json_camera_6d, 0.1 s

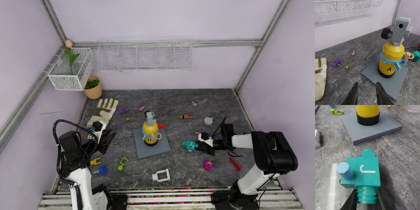R 226 233 888, -86 19 48, 18 -76 63, 33. L -216 132 731, 56 -41 72, 81 46 -37, 25. Camera 878, 0 -63 -77
{"right": {"position": [0.226, 0.233, 0.888], "rotation": [-0.482, -0.627, -0.612, 0.184, -0.755, 0.629], "gripper": 0.033}, "left": {"position": [-0.216, 0.132, 0.731], "rotation": [0.183, -0.786, -0.590, 0.808, 0.462, -0.365], "gripper": 0.025}}

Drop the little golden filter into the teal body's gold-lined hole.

{"right": {"position": [0.225, 0.223, 0.883], "rotation": [-0.474, -0.613, -0.632, 0.184, -0.771, 0.610], "gripper": 0.000}, "left": {"position": [-0.216, 0.132, 0.731], "rotation": [0.183, -0.786, -0.590, 0.808, 0.462, -0.365], "gripper": 0.025}}
